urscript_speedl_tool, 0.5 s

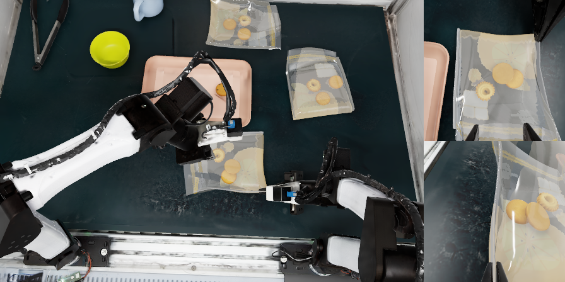R 136 884 175, -88 46 12, 1 -24 97, 2. L -3 766 250, 48 87 2, 8 -2 -100, 38. Camera 918, 0 94 33, 100 0 0

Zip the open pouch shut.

speedl(in_tool([-0.003, 0.000, 0.001, 0.00, 0.00, 0.00]), a=5) # right
rq_move(255) # right
speedl(in_tool([-0.008, 0.000, 0.011, 0.00, -0.01, 0.00]), a=5) # left
rq_move(187) # left
